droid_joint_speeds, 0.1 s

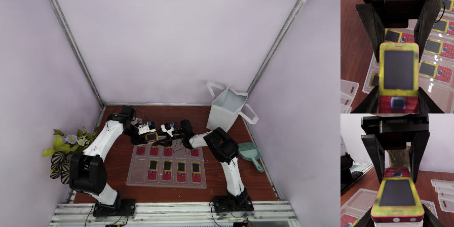R joints 35 126 66 60 -66 1, 322 101 154, -18 98 -1, 98 18 -2, 54. L joints -11 91 77 -61 29 65, 310 159 176, 12 -52 -85, -98 -18 -3, 52. Camera -127 56 903, 65 -5 -76, -4 -100 3

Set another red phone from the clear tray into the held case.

[0.00, 0.00, 0.00, 0.00, 0.00, 0.00, 0.86, 0.01, 0.01, -0.01, 0.01, 0.02, 0.00, 0.23]
